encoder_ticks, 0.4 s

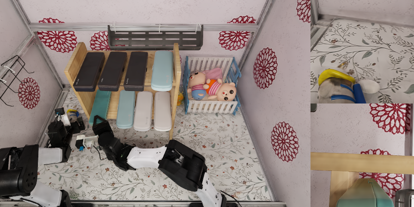R joints 66 120 77 40 35 -89, 320 188 227, 86 51 -3, 1 4 100, 26. L joints 7 90 24 49 -4 -2, 400 367 128, 94 19 -28, 20 -98 2, 91. Camera -127 -64 883, 64 0 -77, 0 -100 0
2802,3412,2920,2503,2452,1032,26,2130,3072,2319,2603,1997,2020,91

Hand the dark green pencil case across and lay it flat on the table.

2849,3299,2907,2416,2502,1036,0,2138,2985,2334,2468,2006,2021,91
